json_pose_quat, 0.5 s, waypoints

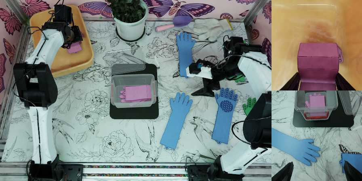R 339 -226 126, -2 64 -76, 100 3 0, 91. L 605 312 49, 50 15 -86, 33 -94 3, 64. Camera 5 5 864, 38 0 -93, 0 -100 1
{"right": {"position": [0.339, -0.226, 0.126], "rotation": [0.246, -0.653, -0.675, -0.240], "gripper": 0.091}, "left": {"position": [0.605, 0.312, 0.049], "rotation": [0.031, -0.950, -0.163, -0.266], "gripper": 0.064}}

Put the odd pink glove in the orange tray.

{"right": {"position": [0.339, -0.226, 0.127]}, "left": {"position": [0.623, 0.325, 0.040], "rotation": [0.039, -0.941, -0.168, -0.290], "gripper": 0.050}}
